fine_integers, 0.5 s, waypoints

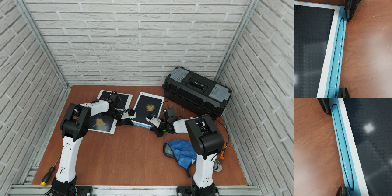R 354 -91 14, 26 64 -72, 88 -46 -9, 0. L 391 38 14, -16 -75 -64, -98 18 4, 0. Camera -122 -56 891, 64 0 -77, 0 -100 1
35440,-9089,1378,-22084,-12784,-8161,0,39099,3825,1362,15331,-18028,6682,0

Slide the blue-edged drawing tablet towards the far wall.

41925,-11205,1815,-22141,-13068,-8556,0,44213,1398,1782,15288,-18209,6804,0
